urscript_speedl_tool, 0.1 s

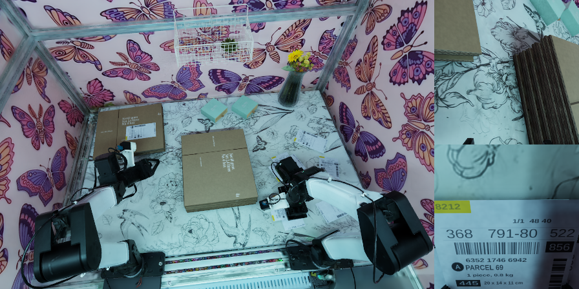R 240 860 260, 1 100 -2, -16 2 99, 76. L -264 787 411, 49 53 69, 78 -62 -7, 49. Camera 876, -2 85 53, 100 3 0

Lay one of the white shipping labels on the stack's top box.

speedl(in_tool([0.000, 0.000, 0.000, 0.00, 0.00, 0.00]), a=5) # right
rq_move(60) # right
speedl(in_tool([-0.048, 0.042, 0.012, -0.50, -0.31, -0.40]), a=5) # left
rq_move(126) # left
